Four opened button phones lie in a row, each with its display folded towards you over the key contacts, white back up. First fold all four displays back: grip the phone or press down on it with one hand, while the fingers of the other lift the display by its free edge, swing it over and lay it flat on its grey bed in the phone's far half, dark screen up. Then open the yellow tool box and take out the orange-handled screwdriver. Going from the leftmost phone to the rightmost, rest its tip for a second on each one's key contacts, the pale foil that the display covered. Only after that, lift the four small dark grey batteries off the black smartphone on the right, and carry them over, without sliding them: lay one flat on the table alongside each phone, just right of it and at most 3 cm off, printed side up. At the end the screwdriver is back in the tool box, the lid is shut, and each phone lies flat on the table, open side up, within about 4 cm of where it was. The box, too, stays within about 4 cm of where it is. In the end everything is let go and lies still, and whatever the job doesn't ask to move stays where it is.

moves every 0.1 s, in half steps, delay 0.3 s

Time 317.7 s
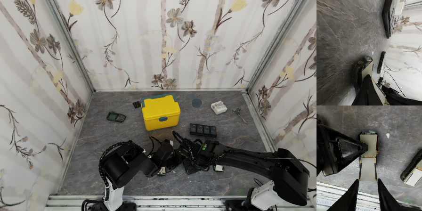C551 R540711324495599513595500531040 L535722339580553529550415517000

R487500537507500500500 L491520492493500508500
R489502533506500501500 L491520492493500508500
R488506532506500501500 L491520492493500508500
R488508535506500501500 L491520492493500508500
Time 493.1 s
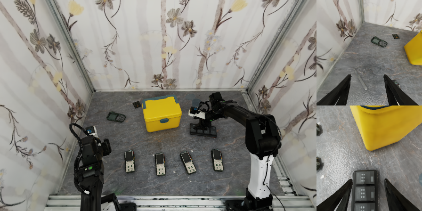C551 R551713388441580511517499599068 L424687348478559578596500527070

R498500496
R497496498
R497494501
R497494501
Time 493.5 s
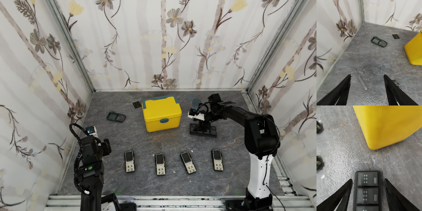C551 R551715387441580509516501599068 L424687348478559578596500527070

R497496501
R499496502
R499496502
R501496503
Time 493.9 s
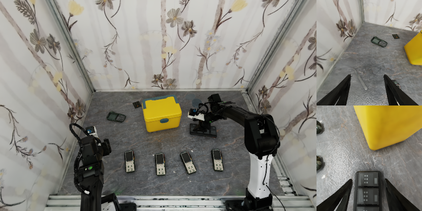C551 R551715386440580508515501599068 L424687348478559578596500527070

R501496503
R501498503
R502508504
R503518502504502500500
R503516502
R503524499
R503524502
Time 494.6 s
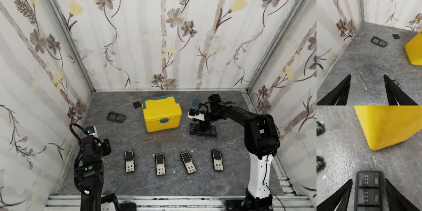C551 R550715386440580508515502599068 L424688348478559578596500527070

R503526502
R503526499
R505528496
R504528498
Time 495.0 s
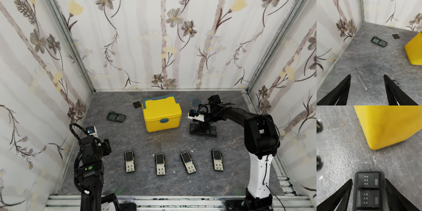C551 R550717386440579509515500599068 L424688348478559578596500527070

R504524498
R504522498
R505520496
R505516496
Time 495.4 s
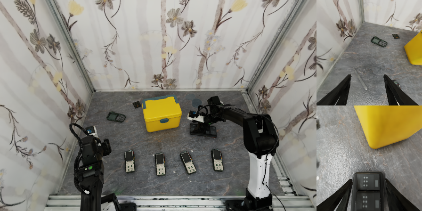C551 R550719386440579509515500599068 L424688348478559578596500527070

R505516496
R505514496
R505514496
R503514495
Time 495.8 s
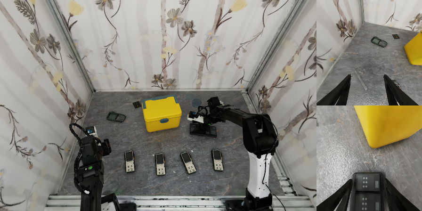C551 R550720386440579509515500599068 L424687348478559578596500527070

R503514495
R505512496
R503506499
hold
hold
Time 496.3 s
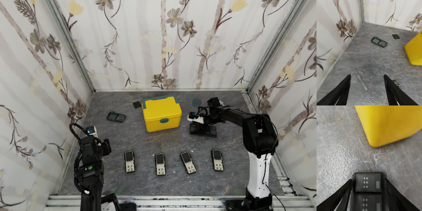C551 R550721386440579509515500599068 L424687348478559578596500527070

hold
hold
R503500499500502500495
R501500498500502500495
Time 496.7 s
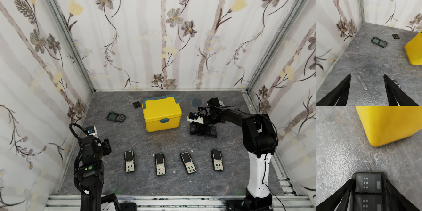C551 R551722386440579509515500599068 L424687348478559578596500527070

R500500500500502500494
R502498501501500498494
R502498501501500498494
R503498499501500498494
R502498501501500498494
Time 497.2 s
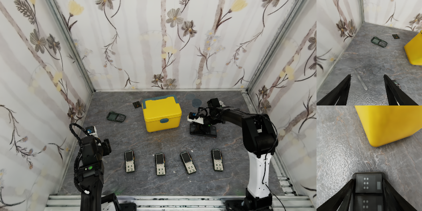C551 R550722386439579509516500599061 L424687348478559578596500527070

R502498501501500498494
R502498501501500498494
R503498499501500498495
R502498501501500498495
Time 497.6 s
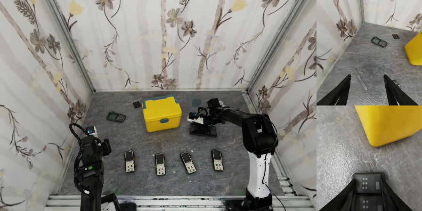C551 R550722386439579509516500599054 L424687348478559578596500527070

R502476501501500498507
R502454501
R502432504
R500412504
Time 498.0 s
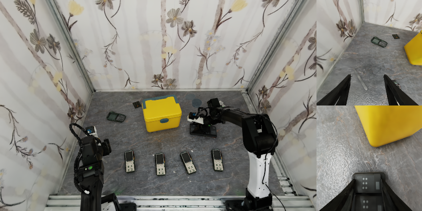C551 R550722386439579509516500599053 L424687348478559578596500527070

R497402510506500501500
R495404509505500503500
R481426496505498503500
R466446482502496504500
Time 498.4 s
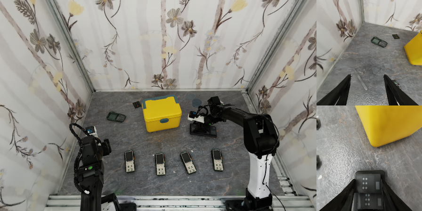C551 R551717385441580508516502599053 L424687348478559578596500527070

R443456466501492503500
R422458456501490503500
R423460454501490503500
R423462454502492504500
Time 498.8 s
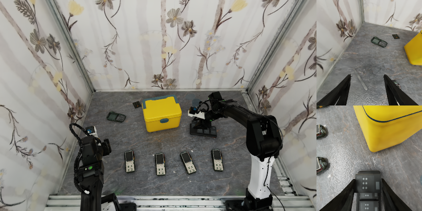C551 R549710385441580509515500599053 L424687348478559578596500527070

R425464458502494504500
R423464457502494504500
R417464460504492505500
R415466459506492506500
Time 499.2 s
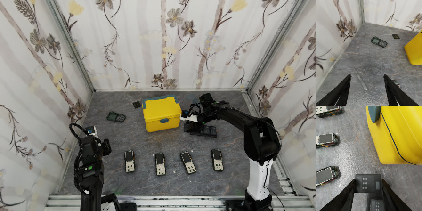C551 R537707377441581503509502600053 L424687348478559578596500527070

R416468461506494506500
R416468461506494506500
R415468463506494506500
R414468465506494506500
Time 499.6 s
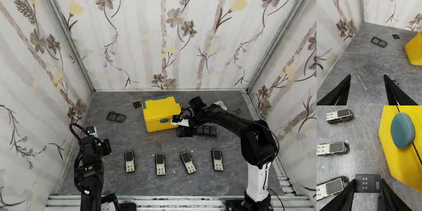C551 R525706369442581499503503600053 L424687348478559578596500527070

R413468467507494509500
R408468471508494510500
R407472472507494509500
R404478473507492509500
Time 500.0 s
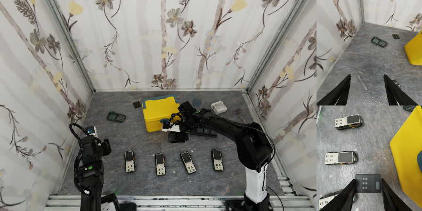C551 R513706360443582495497504600053 L424687348478559578596500527070

R404486470505492508500
R407498468501492505500
R408504466500494504500
R407502465501494505500
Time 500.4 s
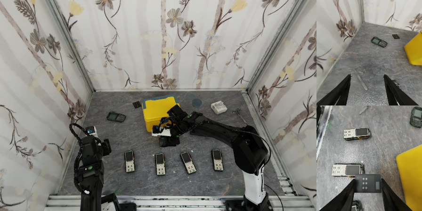C551 R501703353442581494492502600053 L424687348478559578596500527070

R407502465501494505500
R408506466503492507500
R414508472503494507500
R427510478501494505500
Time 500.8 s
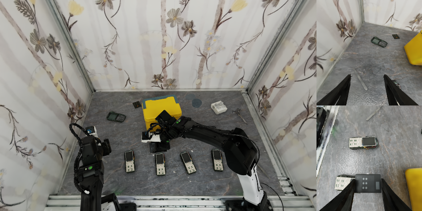C551 R488705346443581490486503599053 L424687348478559578596500527070

R443516487501498505500
R456518495501500505500
R466520498501500505500
R469516500502500508500
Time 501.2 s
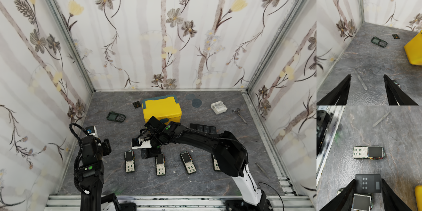C551 R478707340443581487482502598053 L424687348478559578596500527070

R472516500502500508500
R475516499502500508500
R480522498
R483528497
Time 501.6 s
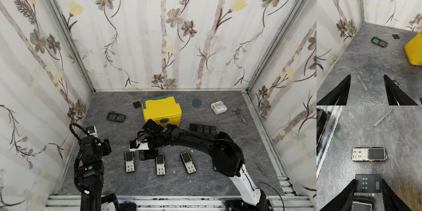C551 R475710339443581488482503598053 L424687348478559578596500527070

R483530497
R483526497
R485518498
R485512498
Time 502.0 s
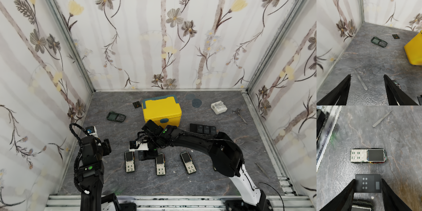C551 R475712340442581488483502598053 L424687348478559578596500527070

R484510495
R486510496
R486510496
R489510496
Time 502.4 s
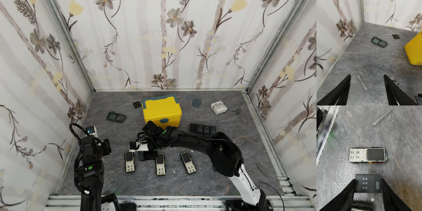C551 R474713340442581488483502598053 L424687348478559578596500527070

R491506495
R494500499
R496496500
hold
